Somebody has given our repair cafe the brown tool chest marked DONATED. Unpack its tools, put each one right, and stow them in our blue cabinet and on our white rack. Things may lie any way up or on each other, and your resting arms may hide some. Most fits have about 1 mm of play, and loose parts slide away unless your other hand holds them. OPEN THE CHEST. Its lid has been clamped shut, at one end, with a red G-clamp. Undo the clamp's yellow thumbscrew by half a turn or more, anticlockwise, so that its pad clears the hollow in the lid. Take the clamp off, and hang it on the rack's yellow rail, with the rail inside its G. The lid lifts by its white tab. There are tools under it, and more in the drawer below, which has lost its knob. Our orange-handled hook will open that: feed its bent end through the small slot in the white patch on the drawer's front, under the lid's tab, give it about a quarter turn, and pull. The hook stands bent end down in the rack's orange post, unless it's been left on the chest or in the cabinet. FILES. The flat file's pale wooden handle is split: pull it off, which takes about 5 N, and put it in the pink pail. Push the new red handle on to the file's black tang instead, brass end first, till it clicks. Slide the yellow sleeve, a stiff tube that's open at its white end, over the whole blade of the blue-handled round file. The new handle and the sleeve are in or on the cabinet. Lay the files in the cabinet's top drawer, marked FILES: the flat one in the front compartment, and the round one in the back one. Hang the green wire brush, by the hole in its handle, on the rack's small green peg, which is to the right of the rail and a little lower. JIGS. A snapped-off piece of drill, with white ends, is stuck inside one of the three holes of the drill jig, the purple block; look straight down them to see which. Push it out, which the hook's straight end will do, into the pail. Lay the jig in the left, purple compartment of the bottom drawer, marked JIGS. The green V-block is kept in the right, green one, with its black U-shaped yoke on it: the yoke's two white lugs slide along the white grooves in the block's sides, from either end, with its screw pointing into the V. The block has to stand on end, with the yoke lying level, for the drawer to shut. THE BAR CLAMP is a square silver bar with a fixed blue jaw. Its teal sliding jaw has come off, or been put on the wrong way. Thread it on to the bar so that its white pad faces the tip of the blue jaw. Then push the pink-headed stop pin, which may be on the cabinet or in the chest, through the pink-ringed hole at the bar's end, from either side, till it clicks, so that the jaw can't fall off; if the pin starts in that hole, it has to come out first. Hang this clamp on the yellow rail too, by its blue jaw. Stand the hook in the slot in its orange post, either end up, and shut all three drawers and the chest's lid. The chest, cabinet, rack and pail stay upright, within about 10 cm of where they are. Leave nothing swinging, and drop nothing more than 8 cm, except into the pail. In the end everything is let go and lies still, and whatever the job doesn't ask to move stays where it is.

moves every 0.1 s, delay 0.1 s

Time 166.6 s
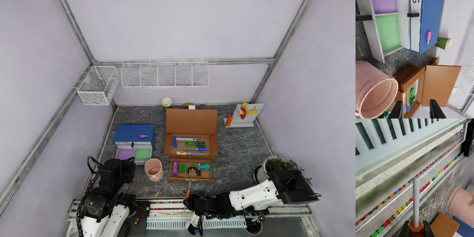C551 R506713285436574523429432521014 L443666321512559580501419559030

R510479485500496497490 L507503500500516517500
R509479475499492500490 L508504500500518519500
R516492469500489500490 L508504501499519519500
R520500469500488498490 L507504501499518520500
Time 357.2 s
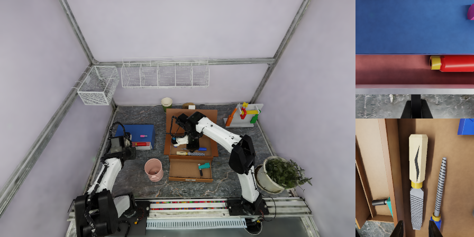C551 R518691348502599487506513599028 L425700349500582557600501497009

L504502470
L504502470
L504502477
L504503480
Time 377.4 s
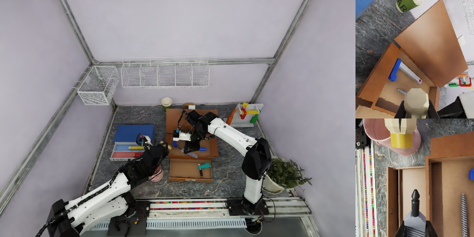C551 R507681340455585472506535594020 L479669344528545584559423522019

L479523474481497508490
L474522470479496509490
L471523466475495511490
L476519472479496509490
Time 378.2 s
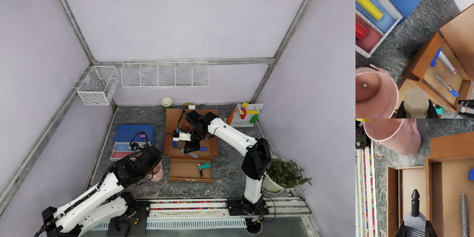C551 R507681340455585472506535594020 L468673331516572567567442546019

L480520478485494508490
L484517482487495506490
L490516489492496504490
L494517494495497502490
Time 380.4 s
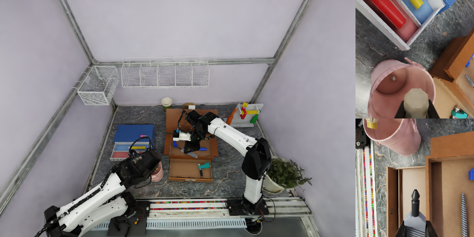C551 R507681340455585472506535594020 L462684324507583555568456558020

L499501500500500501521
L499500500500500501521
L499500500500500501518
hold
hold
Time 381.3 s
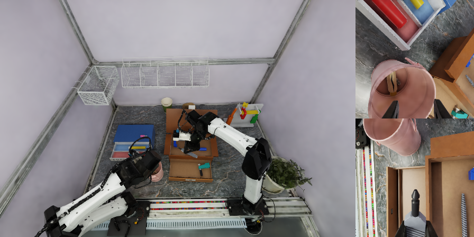C551 R507681340455585472506535594020 L462684324507583555568456558039

hold
hold
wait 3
L498492498498500500500
L496485496495499501500
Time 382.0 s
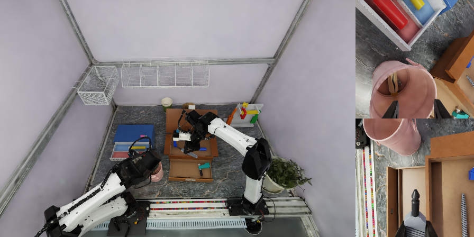C551 R507681340455585472506535594020 L462684324506583555568456558039

L493485502492494500500
L492491507489489499500
L488502509484485499490
L488506509482484498490
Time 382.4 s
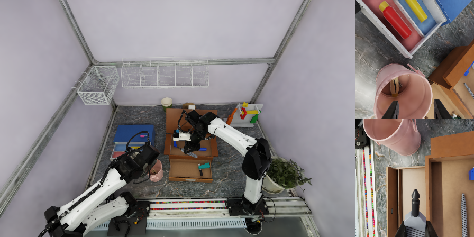C551 R507681340455585472506535594020 L458680326499587550564462567037

L488504510482484496495
L490503510483484494500
L490502509483484493500
L491503509483483492500
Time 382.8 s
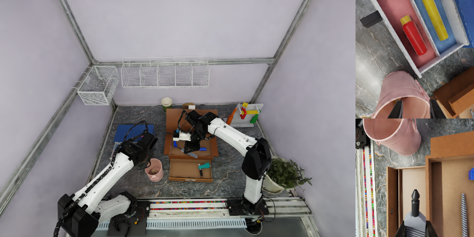C551 R507681340455585472506535594020 L453682331491593535550474582030

L490505510482483492500
L490505510482483491500
L490505511483483491500
L490506512484483490500
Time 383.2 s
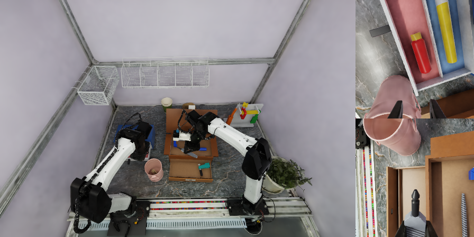C551 R507681340455585472506535594020 L447684337489598517531487594030

L490508512485484490500
L492509511487485491500
L495508507489488491500
L499508504491492492500
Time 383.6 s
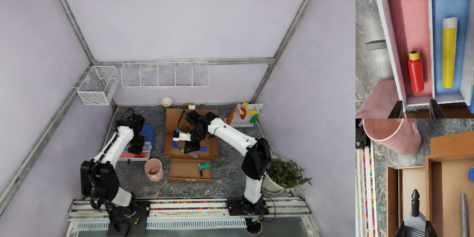C551 R507681340455585472506535594020 L441687344494600501512500599030

L500508502493494493500
L502508501495495494500
L502507501496496495500
L503505501497497496500
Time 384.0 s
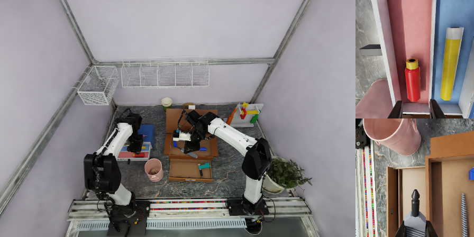C551 R507681340455585472506535594020 L439690346497600496506505600030

L504506500497497496500
L504508499498498496500
L504509498498498496500
L504510497497498496500
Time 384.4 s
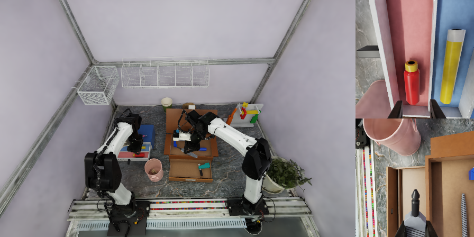C551 R507681340455585472506535594020 L439691346497600495505505600030

L504508496497498496500
L504506497497498496500
L504506496497498497500
L504506496497498497500
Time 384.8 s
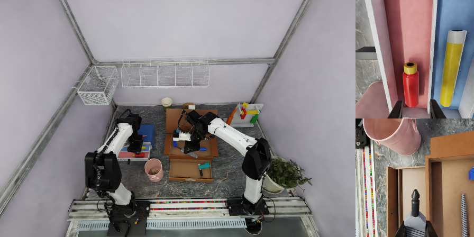C551 R507681340455585472506535594020 L439692346497600495504505600030

L504506496497499497500
L504504496497499497500
L503502498498499498500
L501501498
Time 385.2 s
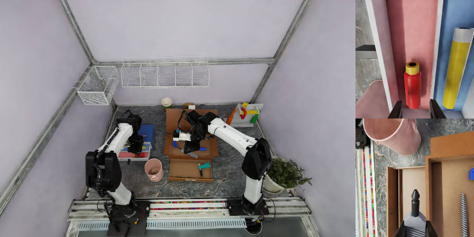C551 R507681340455585472506535594020 L439693346499600493504507600030

hold
hold
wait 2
L500505500500500501500
L499510501501500502500
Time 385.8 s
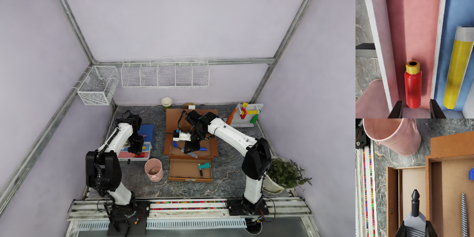C551 R507681340455585472506535594020 L440693346500600493503507600030

L499511502
L499511504503500502500
L499509505503501502500
L499509504503501503500
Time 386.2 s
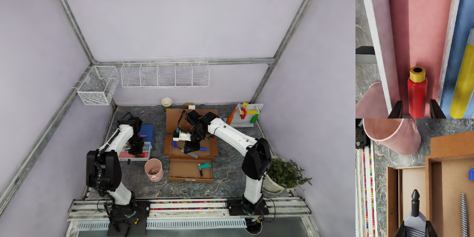C551 R507681340455585472506535594020 L440697344500600491502509600030

L499507503502501503500
L498507502502501503500
L498506502501501503500
L498504502502501503500
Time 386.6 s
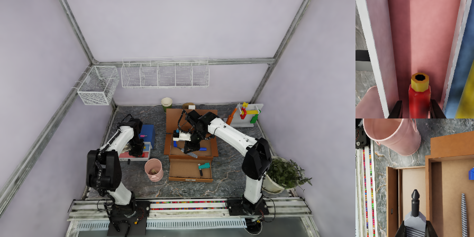C551 R507681340455585472506535594020 L439699344500600491502509600030

L498502503502501503500
L498501503501501503500
L499499503501501503500
L499499503501501503500
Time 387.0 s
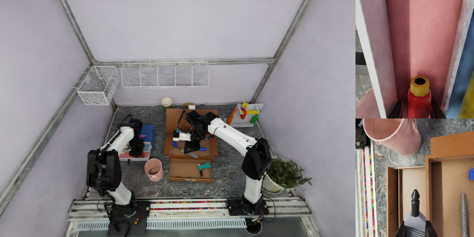C551 R507681340455585472506535594020 L439700344500600491501509600030

L499499503501502503500
L499499503
L499499503
L499499502
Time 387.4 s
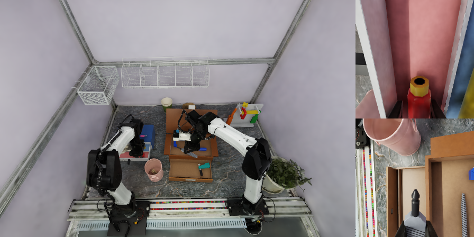C551 R507681340455585472506535594020 L439700344498600491502509600030

L500499502
L500498502
L501499502
L501499502
L500499502
L500499502
L500499502
hold
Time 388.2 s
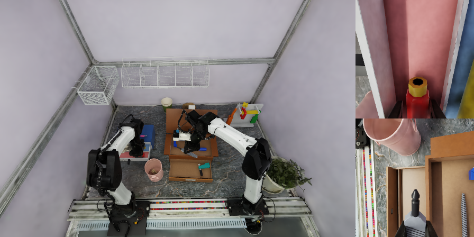C551 R507681340455585472506535594020 L439700344497600492502508600030

hold
hold
hold
L500500499500500499471
L500500499500500499471
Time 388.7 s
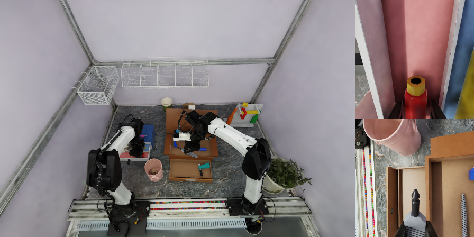C551 R507681340455585472506535594020 L439700344497600492503508600025

L500500499500500499482
L501500499500500499482
L501500499500500499482
hold
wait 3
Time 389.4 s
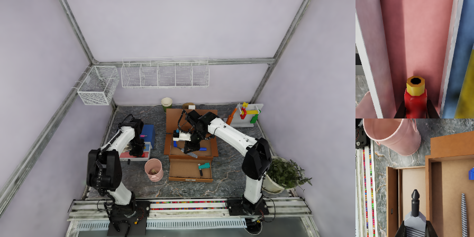C551 R507681340455585472506535594020 L439700344497600492503508600020

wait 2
R502501496499502503490 L500486494498502501490
R505502491498503505490 L500471490496505501490
R504499492499503505490 L500472490497505501490
R507494486499503508490 L502471494501511502490
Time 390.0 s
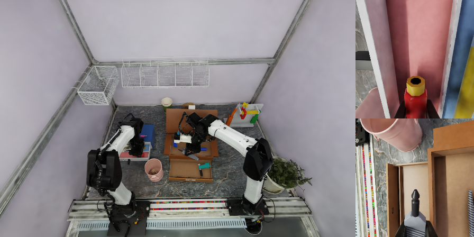C551 R509685337456585470508537592020 L439697344497600492505509600020

R512494481498505509490 L505475495503517502490
R511495482497504508490 L504481497503515503490
R512496481496505508490 L504480500504518504490
R512498481496505509490 L504481499505520505490
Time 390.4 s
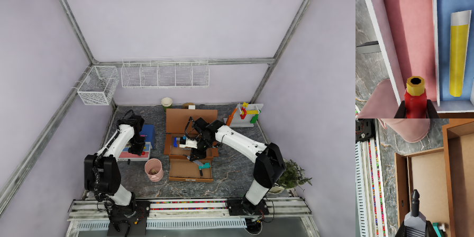C551 R515686331453583469511541591020 L442691344497600495518505598020

R516502476495505507490 L506479499506524506490
R516499477495505507490 L506479499507526506490
R510496482497504508490 L506480499507527507490
R508497484497504508490 L505481500507527507490
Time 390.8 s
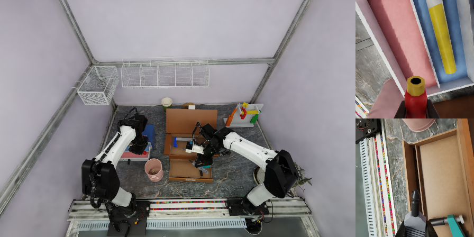C551 R522689322449580467515546587020 L445686343495600502539500592020

R505497487497504507490 L505483500507527508490
R503496489497504506490 L505483501508527508490
R497492495498503505490 L505484501508527508490
R492489500499502504490 L505486501508527508490
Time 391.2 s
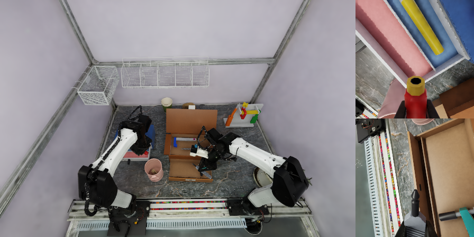C551 R526690318446577467518549585020 L449682342493599510563496578020

R488488504499501504490 L505488503508527509490
R487487506500500505490 L506490503509527509490
R487487506501499505490 L506492504509527510490
R489490503500499504490 L506492504509527510490
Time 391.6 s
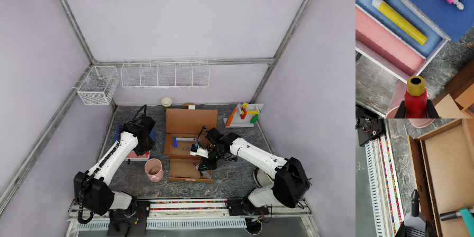C551 R525688318444577468520550585020 L452678341492598518582496557020

R491493502500499504490 L506491505510527510490
R491494501499498504490 L507491506510526509490
R491493502500498504490 L507491506510526510490
R492494502500498504490 L508491507511525510490
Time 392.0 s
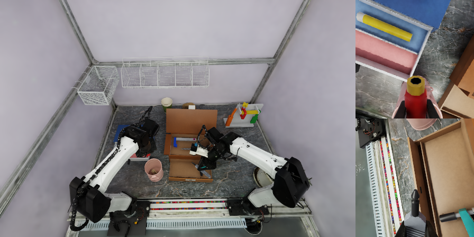C551 R524688319444576468520550585020 L456676340492596526594499533020

R493494501500499503490 L508492506511525510490
R495495500 L509491507511525510490
R497498500 L509491507512525510490
L510491508512525510490
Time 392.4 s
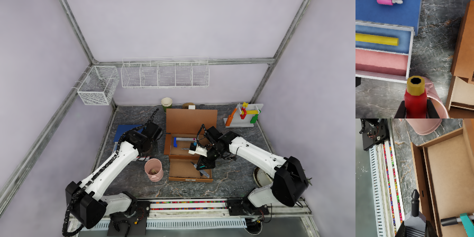C551 R522686319442575467517550585020 L459675339494594534600504507020

L510492507512524510490
L511490508513524510490
L511491508513522509490
L510491508512519508490
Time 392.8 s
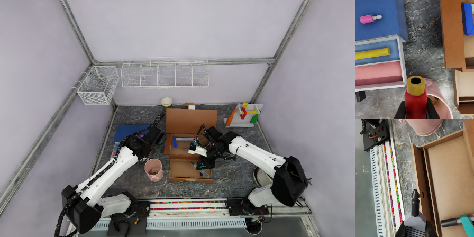C551 R522686319442575467517551585020 L462674338496591541598511484020

L508492508511515507490
L508493507510513506490
L508494506510512505490
L508494505510511505490
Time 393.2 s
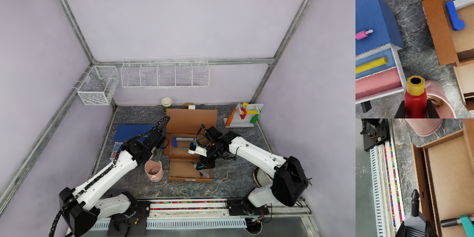C551 R522686319442575467517550585020 L465673337499588547592520466020

L506493506509508503490
L504493508507504502490
L502493509506501500490
L502494509506500500490
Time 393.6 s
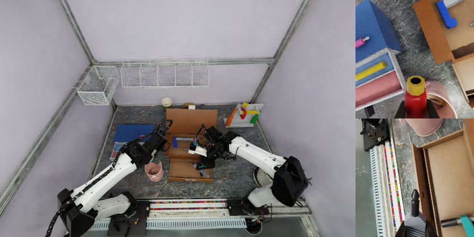C551 R522686319442575467517551585020 L466673336500587550588524458020

L502494509506499500490
L502494509506499499490
L502495507505499499490
L501497504503500500490
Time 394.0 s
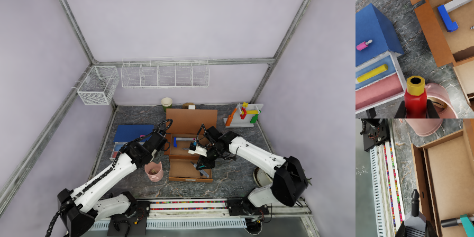C551 R522686319442575467517551585020 L466673338500585552588525459020

L500498502
hold
hold
hold
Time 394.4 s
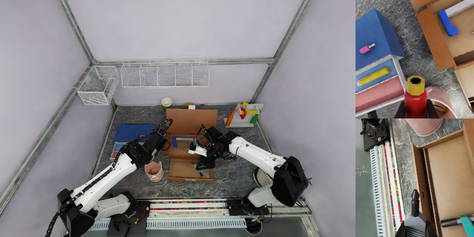C551 R522686319442575467517551585020 L467672339500584554588526460020

hold
L504498501503507503490
L508496502506514507490
L511495502509519510490
L513494502511522511490
L514494503511523512490
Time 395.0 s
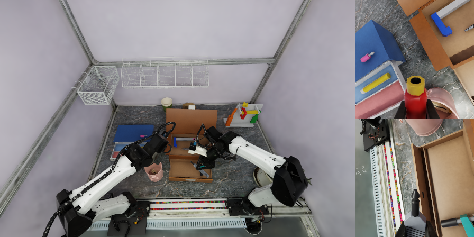C551 R522686319442575467517551585020 L469671338503581559580534450020

L514494503512523512490
L515493503513523513490
L516494502513522513490
L517493502514522513490
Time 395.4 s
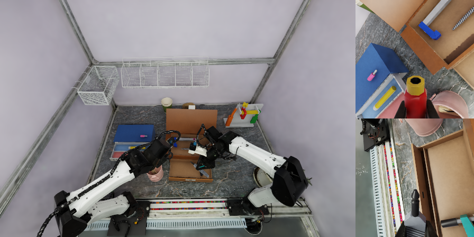C551 R522686319442575467517551585020 L473671337508575566560549437020

L517493503514522513490
L516493503515521513490
L517492503515521513490
L518492502516520513490
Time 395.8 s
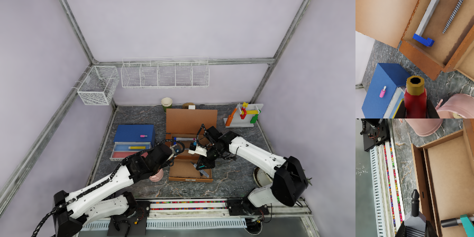C551 R522686319442575467517551585020 L477671336515568572537564432020

L519491502516519513490
L519492502516518513490
L519491502516517512490
L519491502517517512490
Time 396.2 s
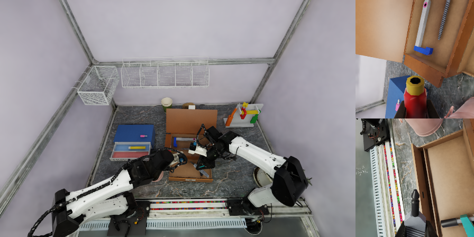C551 R522686319442575467517551585020 L482670335521560577512576437020

L519490501517517512490
L520490501518516513490
L520489501518515512490
L521490501519514512490
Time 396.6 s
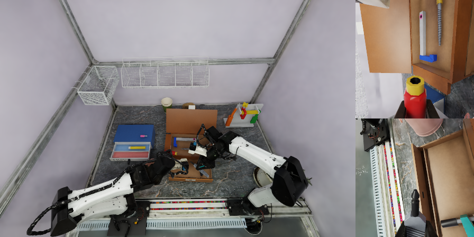C551 R522686319442575467517551585020 L487670334527552581489585449020

L521490501519513513490
L521490501519513513490
L522491500518512513490
L521494500518511513490
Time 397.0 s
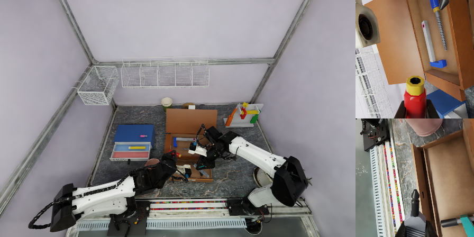C551 R522686319442575467517551585020 L492670333532542585469589467020

L522496498518511513490
L521497499516509512490
L519496499515508510490
L517494500513506507490
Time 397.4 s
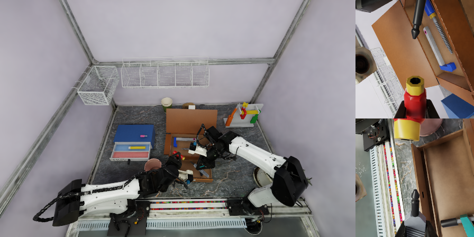C551 R522686319442575467517551585020 L498672332536535587452586485020

L513494500509504504490
L511495500507503503490
L510498500505503502490
L510501499504503503490
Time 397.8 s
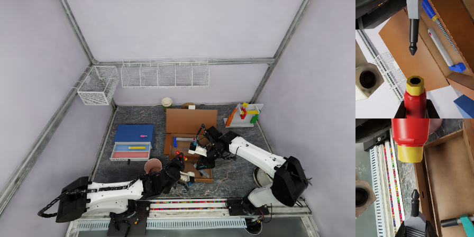C551 R522686319442575467517550585020 L501672332537530588445583495020

L510504498504503503490
L509503498503503502490
L506501499
L505499501
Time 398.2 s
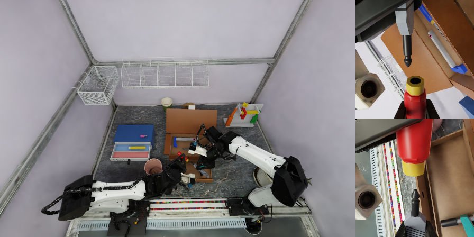C551 R522686319442575467517551585020 L503673331538528588440580500020

L504498501
L504499501
L504500500
L503501500
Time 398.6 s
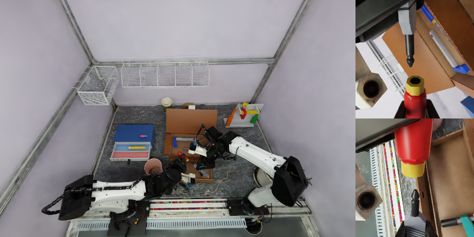C551 R522686319442575467517551585020 L503672331538527588441580501020

L502501500
hold
hold
hold
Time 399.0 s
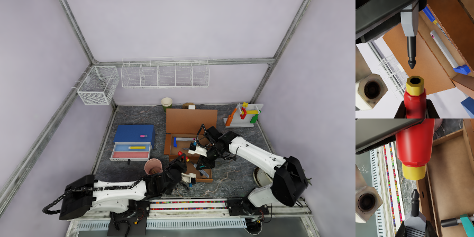C551 R522686319442575467517551585020 L503672331539527588441581501020

hold
hold
hold
hold
